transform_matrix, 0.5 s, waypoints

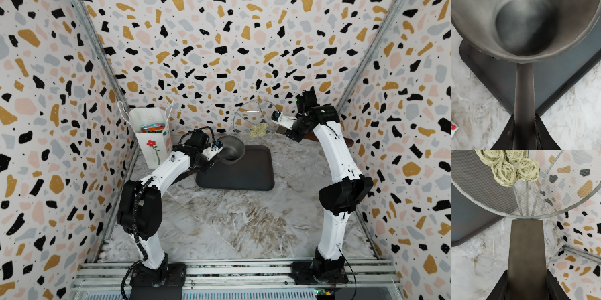R 487 -231 294, 54 3 -84, 74 -50 45, 37. L 414 128 158, 42 -28 -86, -72 -69 -13, 18. Camera -122 70 901, 64 -2 -77, -2 -100 2
right matrix: 0.406 0.735 0.542 0.487 0.864 -0.503 0.035 -0.231 0.298 0.454 -0.839 0.294; gripper: 0.037
left matrix: 0.556 -0.716 0.421 0.414 -0.671 -0.686 -0.280 0.128 0.490 -0.127 -0.863 0.158; gripper: 0.018

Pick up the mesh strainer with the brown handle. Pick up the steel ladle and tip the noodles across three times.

right matrix: 0.331 0.771 0.545 0.501 0.886 -0.453 0.102 -0.212 0.326 0.448 -0.832 0.289; gripper: 0.000
left matrix: 0.524 -0.780 0.342 0.407 -0.704 -0.623 -0.342 0.112 0.479 -0.061 -0.875 0.151; gripper: 0.000
